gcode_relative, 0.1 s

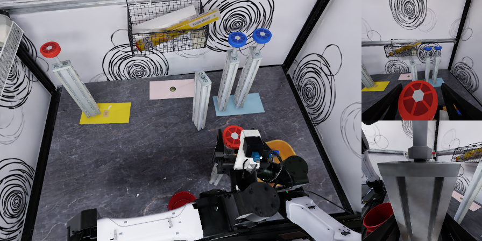R 251 -117 230, 31 95 3, 95 -31 2, 61. L 252 -126 383, 100 0 0, 0 -100 -1, 77. Camera 15 4 865, 50 1 -87, -1 -100 -1

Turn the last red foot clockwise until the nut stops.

T1 G91 G1 X0.0 Y0.0 Z0.0 A0.0 B0.0 C0.0 S39.4
T2 G91 G1 X-0.3 Y0.2 Z-1.2 A0.3 B0.0 C-0.2 S76.3
